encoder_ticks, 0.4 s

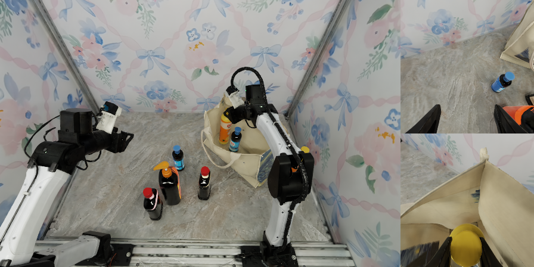R joints 8 113 107 -35 -22 -19, 532 -175 232, 64 45 -63, 58 -81 1, 31. L joints -8 66 80 -50 10 8, 323 226 326, 75 -29 -59, -37 -93 -2, 65. Camera -112 -52 856, 64 1 -77, 1 -100 0
2138,3332,3260,1645,1801,1832,31,1955,2796,2955,1479,2160,2140,65

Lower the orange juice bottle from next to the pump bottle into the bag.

2139,3331,3258,1607,1798,1835,0,1955,2796,2955,1479,2160,2140,65
